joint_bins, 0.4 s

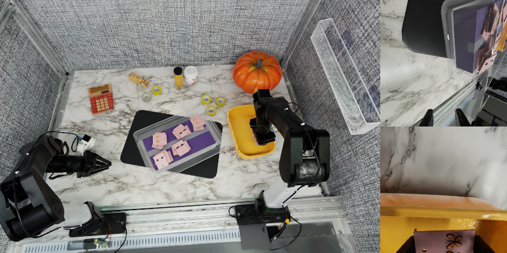R joints -2 98 64 -56 10 77, 293 -348 54, 0 -18 -98, -99 -17 3, 55. L joints 26 83 46 -73 47 25, 194 266 101, 12 -76 -64, 12 -63 77, 24. Camera -87 -25 889, 47 -3 -88, -6 -100 0

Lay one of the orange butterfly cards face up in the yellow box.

127 134 119 142 128 136 136 128 128 128 128 128 128 68
